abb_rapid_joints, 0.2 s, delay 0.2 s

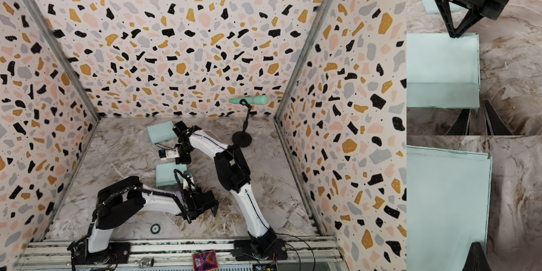R joints 36 135 115 -57 -20 -65, 378 38 56, -2 39 -92, 97 21 7, 0. L joints -71 119 68 -25 -57 -72, 260 -18 41, 84 14 -53, 17 -99 0, 15. Camera -142 -67 858, 66 -3 -75, -2 -100 1
T_ROB_R: MoveAbsJ [36.1,135.1,115.1,-57.3,-20.2,-64.6], vmax, fine, tool0;
T_ROB_R: g_MoveTo 0.0;
T_ROB_L: MoveAbsJ [-70.9,118.6,68.4,-25.0,-56.6,-72.4], vmax, fine, tool0;
T_ROB_L: g_MoveTo 15.4;

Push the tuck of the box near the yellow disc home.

T_ROB_R: MoveAbsJ [36.2,135.4,115.2,-58.9,-20.2,-64.5], vmax, fine, tool0;
T_ROB_L: MoveAbsJ [-76.8,116.4,72.8,-40.6,-57.4,-82.1], vmax, fine, tool0;
T_ROB_L: g_MoveTo 20.4;
